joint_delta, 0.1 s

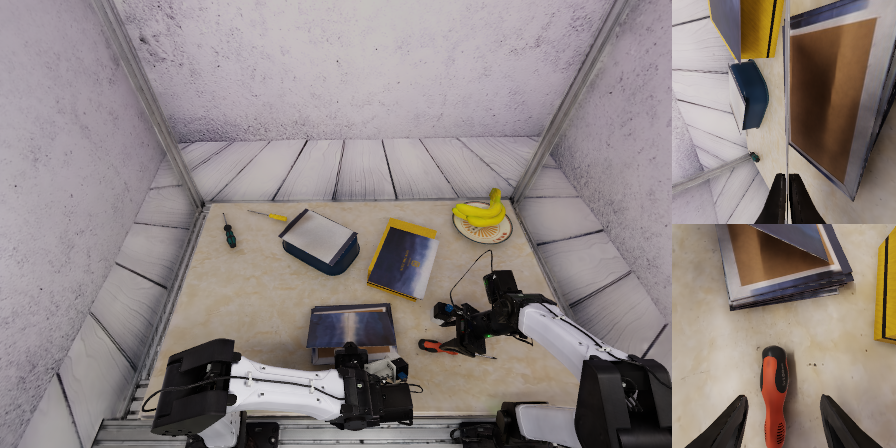R joints 1 75 37 -44 -37 -75, 215 -198 66, 12 60 -79, 98 -19 0, 55. L joints -86 91 57 -52 -57 4, 163 40 125, 84 2 -54, -54 -2 -84, 1. Camera -130 58 880, 66 1 -75, 0 -100 -2

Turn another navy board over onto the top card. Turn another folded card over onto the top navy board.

R536520467602509548501 L498546521493504447499
